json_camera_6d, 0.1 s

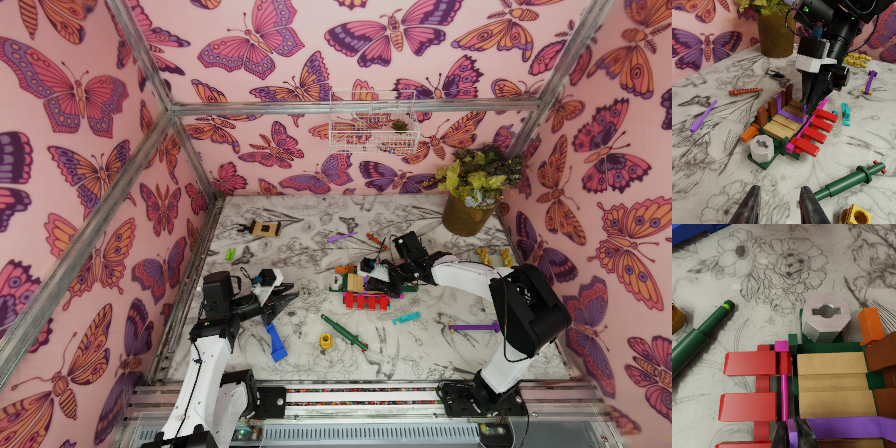R 98 190 883, -73 41 55, 5 -77 63, 4. L -117 176 762, 84 -21 51, 50 66 -55, 28. Camera 885, -2 -63 -78
{"right": {"position": [0.098, 0.190, 0.883], "rotation": [-0.686, -0.490, -0.538, 0.053, -0.771, 0.634], "gripper": 0.004}, "left": {"position": [-0.117, 0.176, 0.762], "rotation": [0.220, -0.717, -0.661, 0.502, 0.664, -0.553], "gripper": 0.028}}

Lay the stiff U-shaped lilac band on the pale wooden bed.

{"right": {"position": [0.099, 0.190, 0.885], "rotation": [-0.692, -0.483, -0.536, 0.059, -0.778, 0.626], "gripper": 0.000}, "left": {"position": [-0.117, 0.176, 0.762], "rotation": [0.220, -0.717, -0.662, 0.502, 0.664, -0.554], "gripper": 0.027}}
